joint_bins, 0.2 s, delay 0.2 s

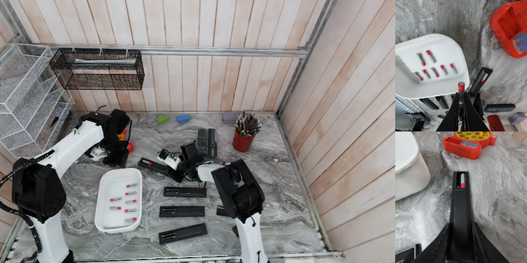R joints 30 123 70 5 -29 -29, 402 17 20, 27 72 -64, 94 -35 1, 40. L joints -17 113 101 -78 5 -103, 358 178 125, -2 -8 -100, 100 -8 -1, 9. Camera -86 -97 879, 64 -1 -77, 2 -100 3

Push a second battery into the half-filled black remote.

128 128 128 128 128 128 76 126 148 154 123 131 134 0
